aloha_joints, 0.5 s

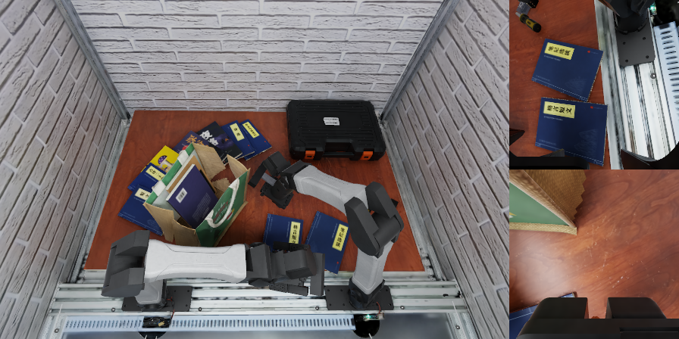R joints 37 108 75 -40 -7 -22, 294 -79 40, 15 27 -95, 87 -50 0, 0. L joints -86 95 73 -37 -12 18, 74 -68 125, 24 -48 -84, -94 10 -32, 71. Camera -118 25 928, 54 -1 -84, -1 -100 1
[-1.501, 1.656, 1.269, -0.649, -0.205, 0.310, 0.96, 0.646, 1.889, 1.307, -0.701, -0.126, -0.390, 0.00]

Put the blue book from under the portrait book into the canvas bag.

[-1.499, 1.672, 1.257, -0.644, -0.226, 0.324, 0.96, 0.646, 1.889, 1.307, -0.701, -0.126, -0.390, 0.00]
